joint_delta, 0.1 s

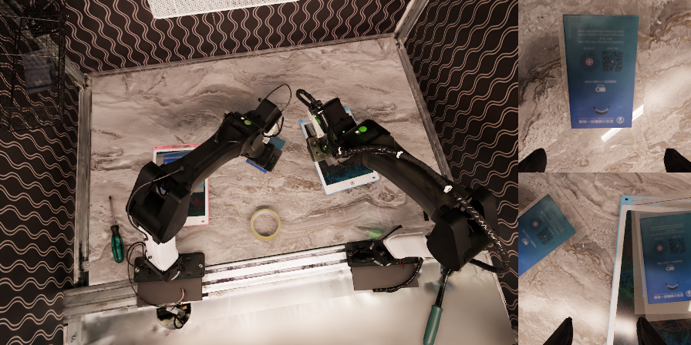R joints 31 85 63 -45 2 12, 300 -140 123, 35 15 -92, 30 -95 -4, 49. L joints -42 111 85 -54 1 -8, 300 30 79, 12 -13 -98, -57 -82 4, 92. Camera -25 36 918, 31 -1 -95, -7 -100 -2

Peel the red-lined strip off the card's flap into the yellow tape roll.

R476444443597449347494 L500515510495482498501
